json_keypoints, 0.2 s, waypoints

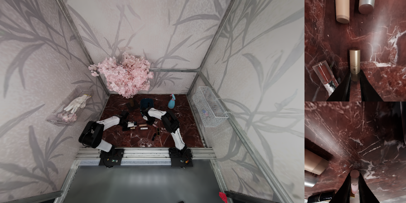R 282 -51 17, 0 -16 -99, 81 -57 9, 17. L 226 188 17, 3 -25 -97, -99 -13 1, 19. Camera -131 -36 899, 64 -2 -77, -1 -100 2
{"right": {"points": [281.4, -32.2, 135.9, 266.7, -40.3, 15.6, 297.1, -61.7, 19.2]}, "left": {"points": [222.5, 217.9, 133.1, 206.4, 185.5, 17.1, 245.0, 190.7, 16.8]}}

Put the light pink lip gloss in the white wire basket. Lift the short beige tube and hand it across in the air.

{"right": {"points": [287.0, -46.0, 194.1, 279.0, -52.4, 73.7, 302.7, -70.0, 76.7]}, "left": {"points": [227.7, 200.9, 178.9, 219.6, 166.5, 63.5, 244.9, 169.7, 63.6]}}
